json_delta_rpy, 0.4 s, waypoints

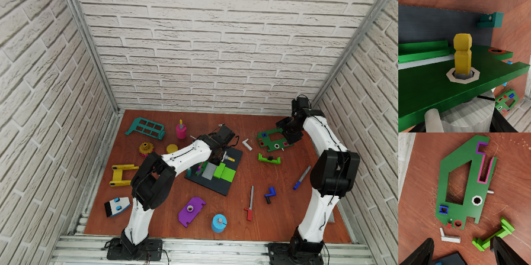R 489 -334 141, 36 -3 -93, -82 -49 -30, 72. L 383 -12 112, 45 -20 -87, 80 -35 49, 53. Camera -111 93 905, 61 -2 -79, 2 -100 4

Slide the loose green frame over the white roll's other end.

{"right": {"position": {"x": 10.6, "y": -10.5, "z": -62.5}, "rotation": {"roll": -4.1, "pitch": 3.0, "yaw": -12.2}, "grip": 0.77}, "left": {"position": {"x": 0.2, "y": -0.1, "z": -0.2}, "grip": 0.44}}
